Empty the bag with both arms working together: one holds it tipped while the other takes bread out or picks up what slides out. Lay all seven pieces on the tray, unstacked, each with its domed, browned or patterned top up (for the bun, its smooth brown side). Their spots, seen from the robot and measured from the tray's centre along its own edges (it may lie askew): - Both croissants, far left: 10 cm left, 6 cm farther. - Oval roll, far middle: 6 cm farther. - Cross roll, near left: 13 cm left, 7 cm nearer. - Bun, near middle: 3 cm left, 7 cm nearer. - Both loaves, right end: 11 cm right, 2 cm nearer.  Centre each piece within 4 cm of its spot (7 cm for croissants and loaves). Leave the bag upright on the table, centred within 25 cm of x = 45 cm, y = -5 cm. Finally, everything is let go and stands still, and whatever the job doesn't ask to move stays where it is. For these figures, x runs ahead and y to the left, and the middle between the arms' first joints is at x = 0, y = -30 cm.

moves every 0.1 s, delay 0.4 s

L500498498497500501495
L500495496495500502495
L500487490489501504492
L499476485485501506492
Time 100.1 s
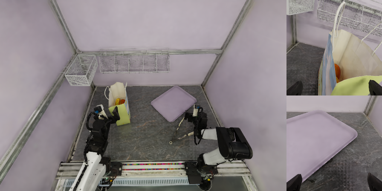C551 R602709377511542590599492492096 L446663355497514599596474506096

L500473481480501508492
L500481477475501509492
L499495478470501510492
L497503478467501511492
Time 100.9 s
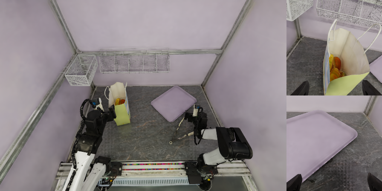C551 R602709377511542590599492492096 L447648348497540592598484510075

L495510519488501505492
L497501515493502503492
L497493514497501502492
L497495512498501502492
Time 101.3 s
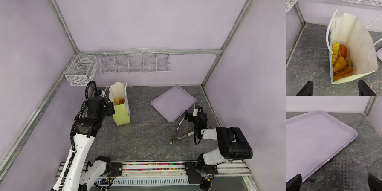C551 R602709377511542590599492492096 L446652356493563578599496512063

L498498510497501501492
L498499509497501501492
L497498509498501501495
L498498508
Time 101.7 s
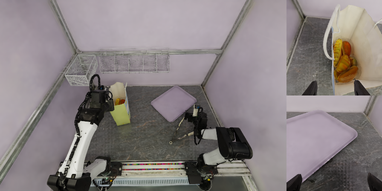C551 R602709377511542590599492492096 L445653361492567574599499512051

L498497508498501501500
L498496508
L498496505
L498497502
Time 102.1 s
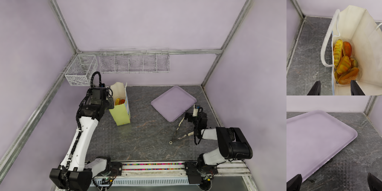C551 R602709377511542590599492492096 L445653364492569572599500511044

L499497500
L499497500
L499497500
L499497500
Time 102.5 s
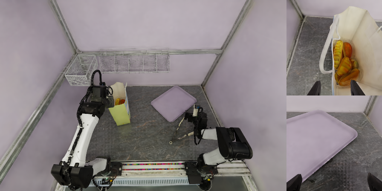C551 R602709377511542590599492492096 L445653365492570571599500511044

L499497501
hold
hold
hold
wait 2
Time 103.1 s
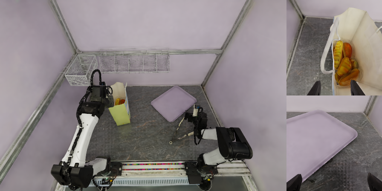C551 R602709377511542590599492492096 L445652366492570571599501511044

hold
L499504503500499500500
L498508506
L496517512500497500500
L495524517501496500500
L496530517501496500500
L496531515501496500500
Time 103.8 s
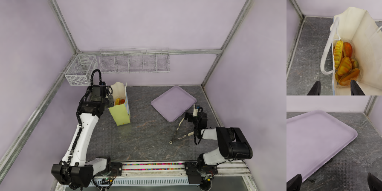C551 R602709377511542590599492492096 L444653366492570571599501511044

L496525513503496500500
L496520511504497500500
L497513509504497500500
L497510506503497500476
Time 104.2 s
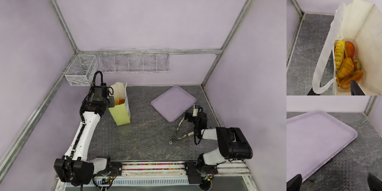C551 R602709377511542590599492492096 L444661369491572569599502512044

L498511503501498500476
L498510502500498500467
L498509501500498501479
L498508501500498501494
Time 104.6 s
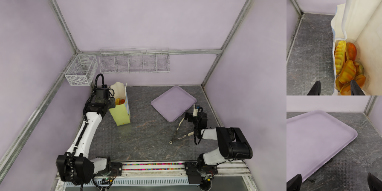C551 R602709377511542590599492492096 L443665372490570571599501513033

L498508501
L498507500
L498506500
L500499496
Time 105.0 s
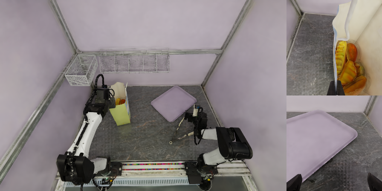C551 R602709377511542590599492492096 L443665372490570571599501513003

L501492492499500502498
L501492492
L499492493
L499492493
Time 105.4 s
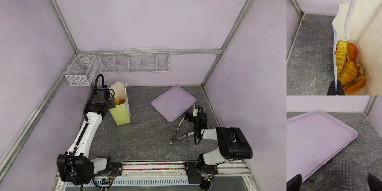C551 R602709377511542590599492492096 L443665372490569571599501514003

L499492493
L499492493
L499493493
L499493494
L499494496
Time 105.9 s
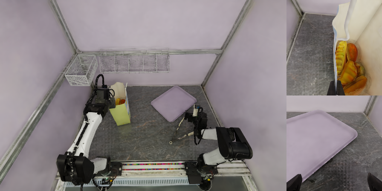C551 R602709377511542590599492492096 L443665372489570571599501514003

L499495498
L500496501
L501496502
L501496503
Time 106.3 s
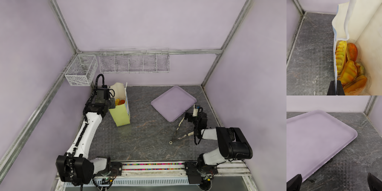C551 R602709377511542590599492492096 L443664370488571569599503514003

L501496503
L501496503
L501497503
L501497503
L501497503
L501497503
L501497503
L501497503
L501497503
L501497503
L501497503
L501497503
L501497503
L501497502
L506490499502504504498
L512482495502508508498
L519477493502512513498
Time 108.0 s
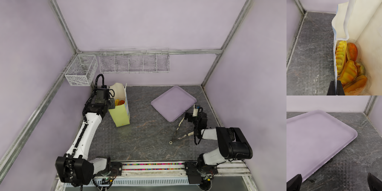C551 R602709377511542590599492492096 L443664370488571570599503514003

L520477491501514516498
L519483489499515519498
L517491488498515522498
L516497487497514523498
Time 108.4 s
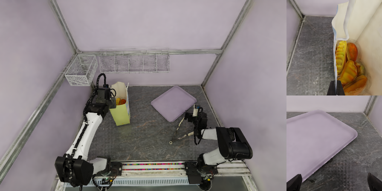C551 R602709377511542590599492492096 L447660370490568573599508507003

L516499488498514524498
L515498489499514524498
L514498490500514524498
L514499491501513525498
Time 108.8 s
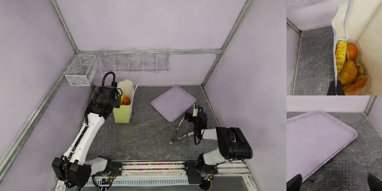C551 R602709377511542590599492492096 L457654369493564577596525489003

L514500492502513525498
L515504493503513525498
L515507494504512525498
L515513495504512526498
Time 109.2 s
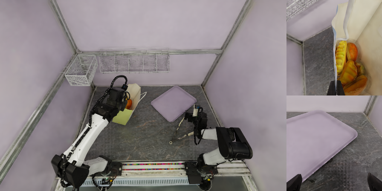C551 R602709377511542590599492492096 L466653366494562578586543472003

L515517495504511527498
L514519495505511527498
L515520496505510527498
L515522497506509527498
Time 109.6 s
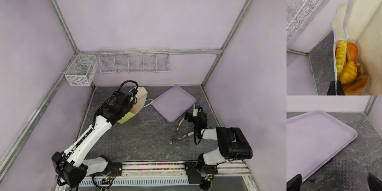C551 R602709377511542590599492492096 L476654364497557582566563459003

L516524498506509527498
L517529499507508528498
L518533499506508529498
L519535499507507530498
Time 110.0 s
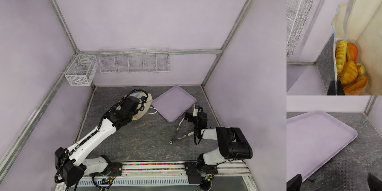C551 R602709377511542590599492492096 L484658361499552585548575455003

L518533499508506530498
L518535499509505530498
L518536498509504531498
L508527500507501524497
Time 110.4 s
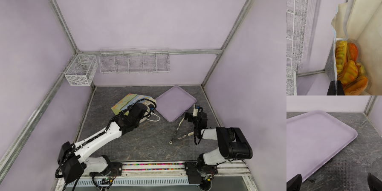C551 R602709377511542590599492492096 L494665360501547589524586455003

L507527499507500524497
L508528498508500526497
L503526498506499523497
L506531495505500526497
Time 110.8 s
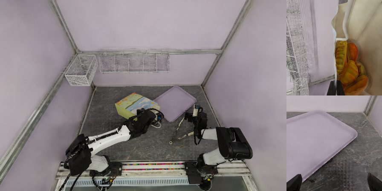C551 R602709377511542590599492492096 L505675359501539592497592461003

L507529496506499528497
L508524496508498531497
L509522495508497534497
L502510497508495532497
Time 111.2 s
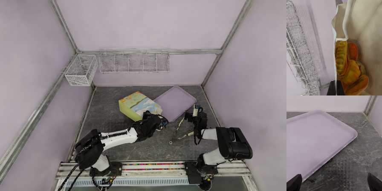C551 R602709377511542590599492492096 L511680358501535594483593466003

L497500499508493530497
L491496501507492527497
L487498500506491526497
L484504500505491526497
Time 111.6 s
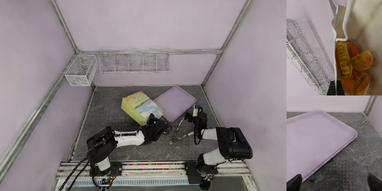C551 R602709377511542590599492492096 L518687356498528596460588473003

L484507499504491527497
L485509499503491526497
L486509498502490526497
L484508497502490524497
